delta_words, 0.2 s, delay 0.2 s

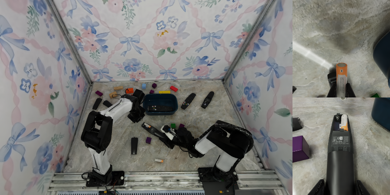R 86 865 346, -72 50 47, 55 0 84, 39. L -60 815 447, 18 98 11, 69 -20 70, 13. Camera 882, -2 80 61, 100 2 0

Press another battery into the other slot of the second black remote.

R right 0 tipaway 0 close 39 L right 40 up 21 near 45 tipnear 3 ccw 16 tipright 10 close 13
